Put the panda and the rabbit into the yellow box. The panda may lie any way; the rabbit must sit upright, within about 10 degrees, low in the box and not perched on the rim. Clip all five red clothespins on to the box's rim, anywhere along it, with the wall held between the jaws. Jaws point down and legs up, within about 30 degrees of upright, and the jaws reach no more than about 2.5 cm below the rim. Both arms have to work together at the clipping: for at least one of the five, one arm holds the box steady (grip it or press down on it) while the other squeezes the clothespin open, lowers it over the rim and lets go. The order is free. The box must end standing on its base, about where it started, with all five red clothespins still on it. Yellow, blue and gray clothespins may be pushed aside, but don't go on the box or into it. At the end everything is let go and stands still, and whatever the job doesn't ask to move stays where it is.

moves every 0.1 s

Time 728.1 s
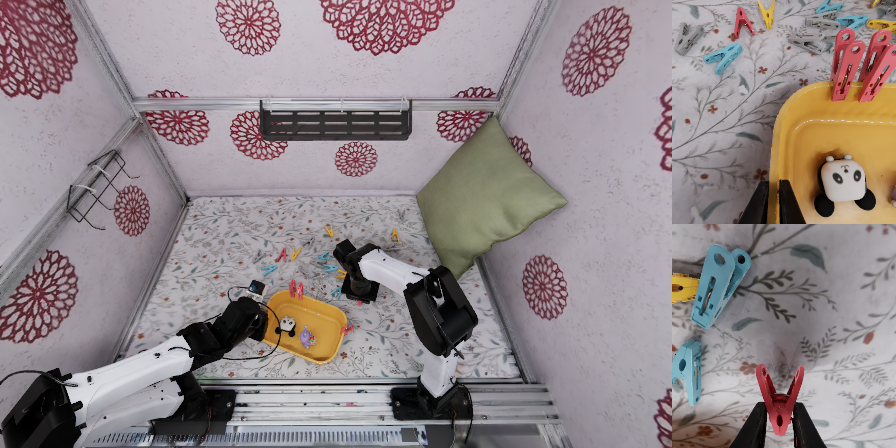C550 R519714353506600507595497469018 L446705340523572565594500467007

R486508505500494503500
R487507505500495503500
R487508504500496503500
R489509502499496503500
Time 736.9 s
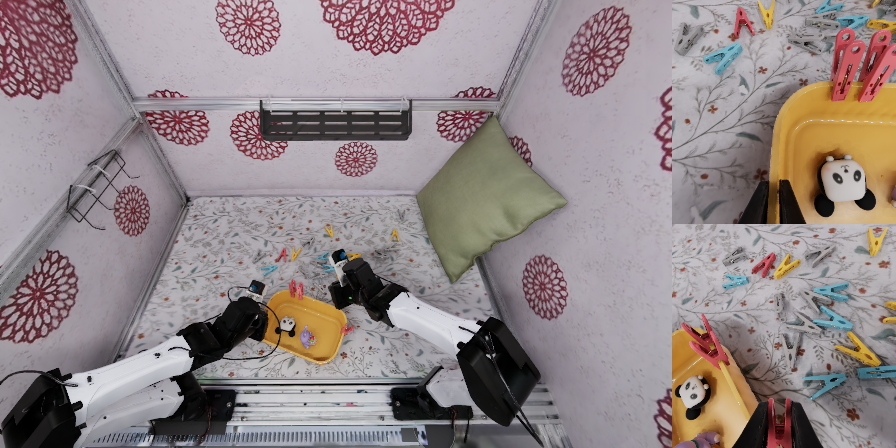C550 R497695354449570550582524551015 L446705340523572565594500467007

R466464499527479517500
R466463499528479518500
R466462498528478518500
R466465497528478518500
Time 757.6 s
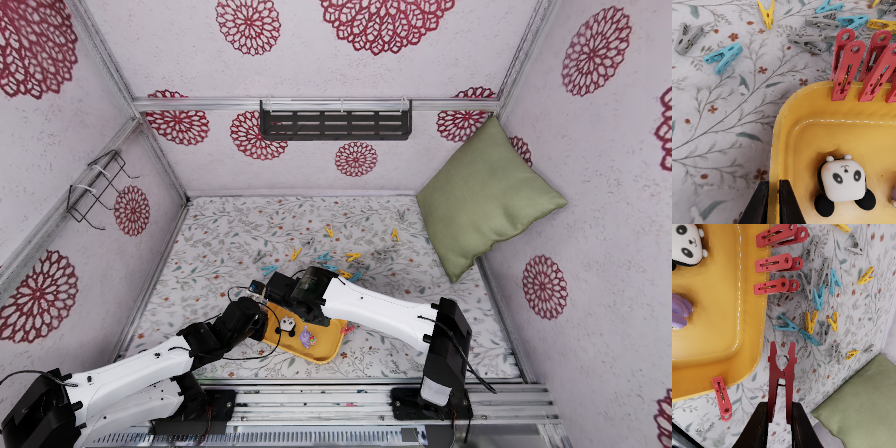C550 R493678337513586549519449584015 L446705340523572565594500467007

R506489491502478486500
R505490492502478486500
R506491492501478486500
R506491492501478486500
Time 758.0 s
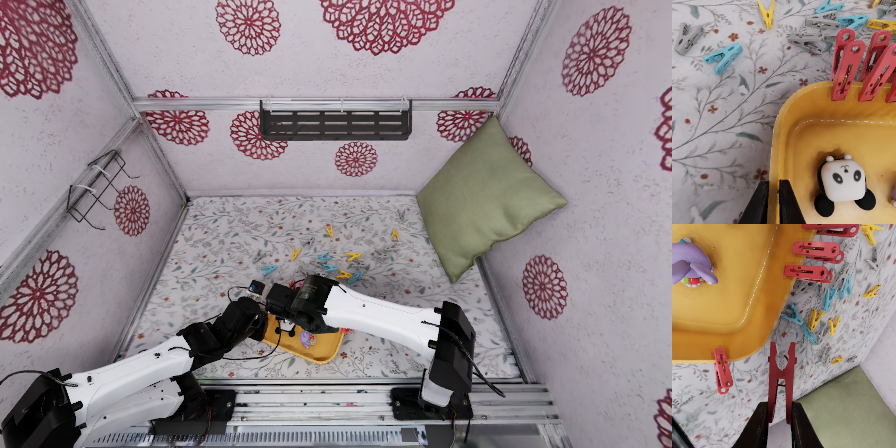C550 R496678332517585549491451587015 L446705340523572565594500467007

R505491492501478487500
R505492492501478486500
R505492492501478486500
R504493493501478486500
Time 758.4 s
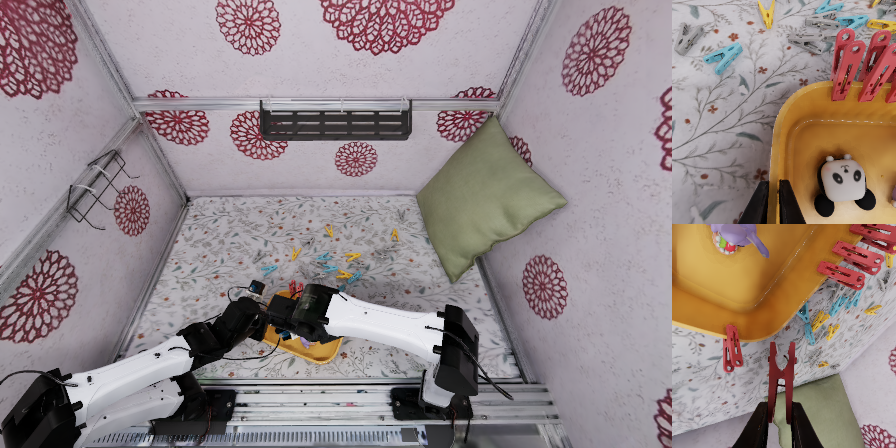C550 R499678328520584550462459583015 L446705340523572565594500467007

R505494493501477486500
R504494494501477486500
R504495494501478486500
R503496494501478486500
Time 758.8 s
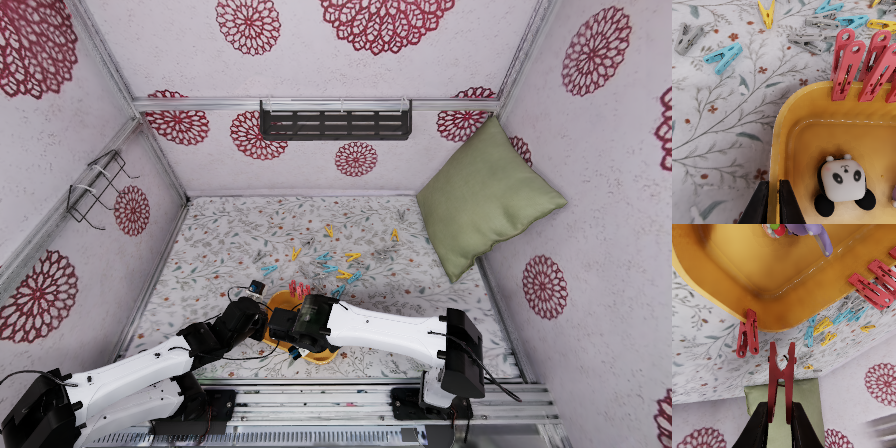C550 R502679324522582552439470573015 L446705340523572565594500467007

R503498494500478485500
R503498495500478486500
R502497496501480488500
R501496498501483491500
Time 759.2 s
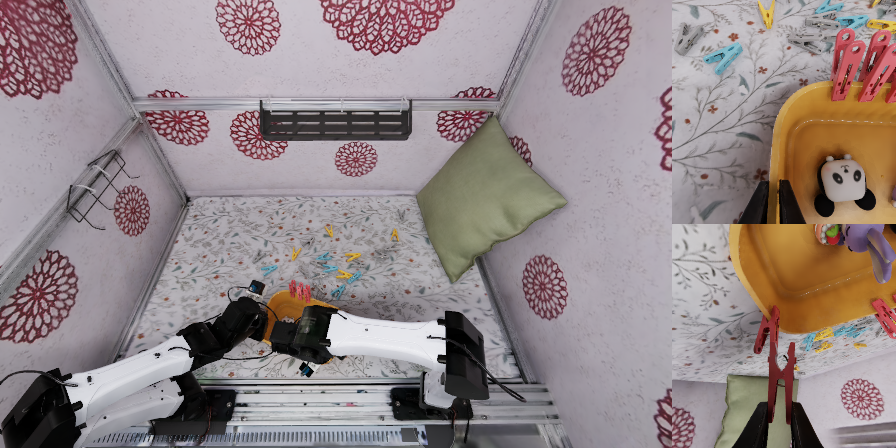C550 R504681321525580554422484560015 L446705340523572565594500467007

R499496499501485492500
R498497499501486492500
R498499499502485492500
R497498499502488494500
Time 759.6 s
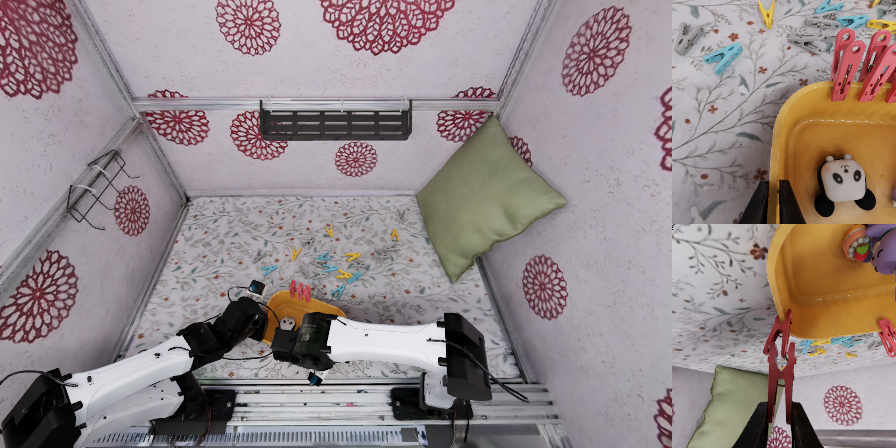C550 R505683319526579556413494549015 L446705340523572565594500467007

R496496502502492497500
R494493504503496501500
R494493504503497502500
R494493504503498503500
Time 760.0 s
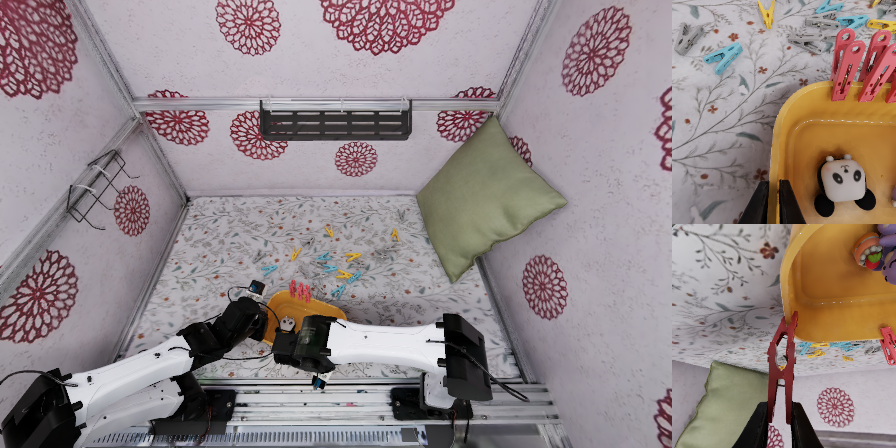C550 R505683319526578556411497546015 L446705340523572565594500467007

R494493504503498503500
R494494503503499503500
R494495502502499503500
R495496501502500503500
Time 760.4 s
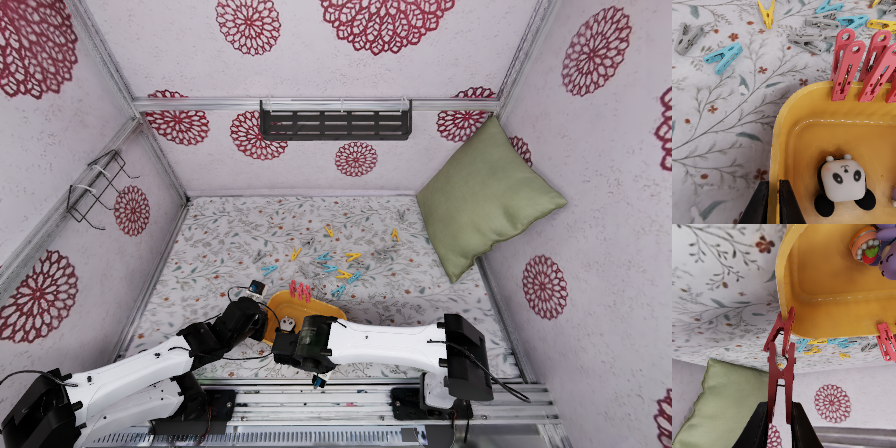C550 R505682320525577558410496544015 L446705340523572565594500467007

R495496501
R496497500
R498498500
hold
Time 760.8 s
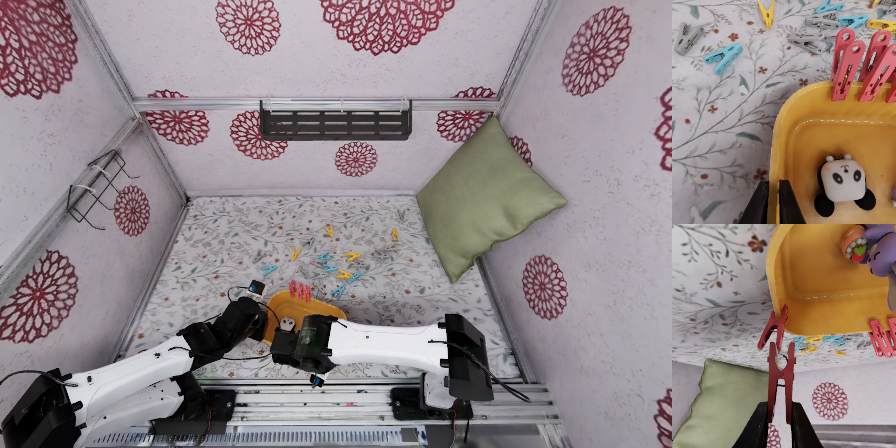C550 R504681320523577559410494544015 L446705340523572565594500467007

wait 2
R500505500499499499500
R500509500499497497500
R500513500499496495500
R501517500499495493500
R502519500498495492500
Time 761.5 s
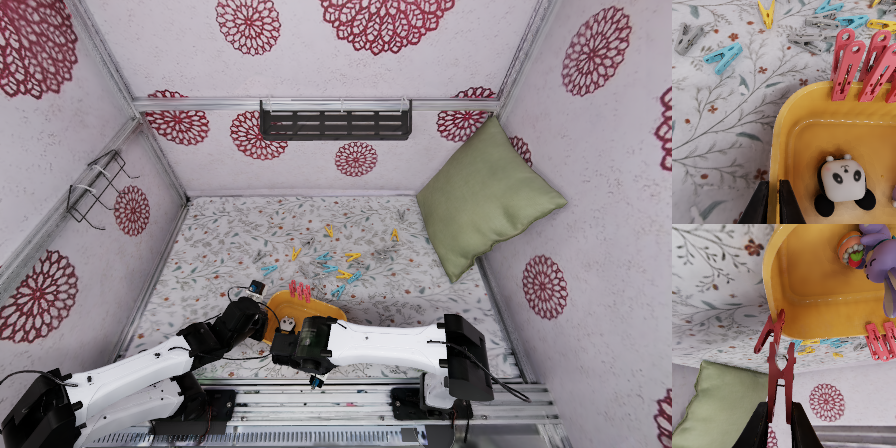C550 R503683320522577559409494542015 L446705340523572565594500467007

R502520500498495492500
R502519500498496492500
R503519500499497492500
R503519500499497493500
